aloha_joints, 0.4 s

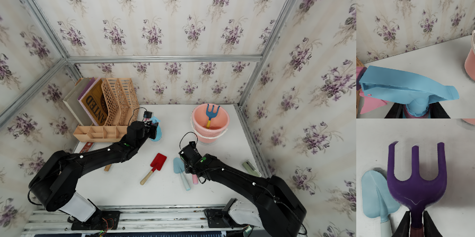R joints 42 78 42 -34 15 35, 236 -149 59, 43 3 -90, 8 -100 1, 16. L joints -33 97 53 25 -12 -3, 430 63 173, 88 -34 -32, -36 -93 -2, 33. Camera -61 -65 795, 65 -1 -76, -1 -100 0
[-0.575, 1.687, 0.917, 0.435, -0.201, -0.048, 0.36, 0.730, 1.361, 0.729, -0.593, 0.264, 0.603, 0.18]

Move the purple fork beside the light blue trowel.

[-0.525, 1.845, 1.052, 0.518, -0.046, -0.010, 0.00, 0.734, 1.255, 0.587, -0.546, 0.340, 0.717, 0.00]
